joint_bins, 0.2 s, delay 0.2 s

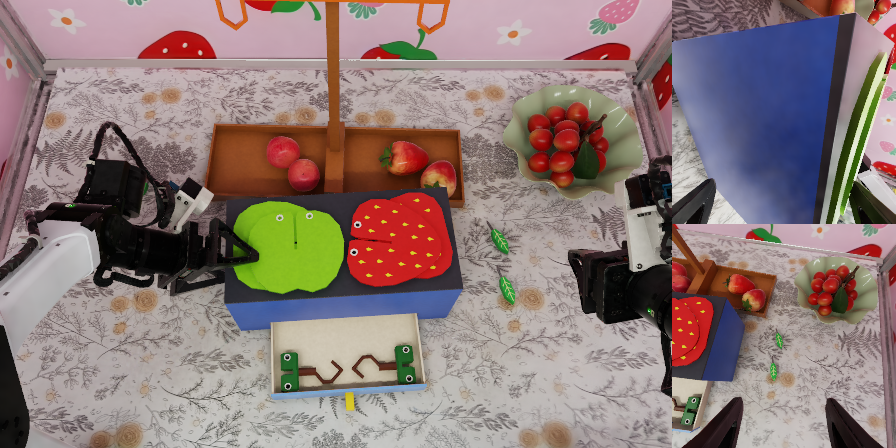R joints -8 52 62 -57 -12 -14, 252 -303 267, 70 12 -71, 18 -98 1, 62. L joints -5 96 58 -42 52 -12, 297 150 115, 5 -80 -60, 2 -60 80, 96. Camera 5 -6 867, 43 1 -90, 0 -100 -1

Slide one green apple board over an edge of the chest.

128 128 128 128 128 128 164 128 128 128 127 128 128 254
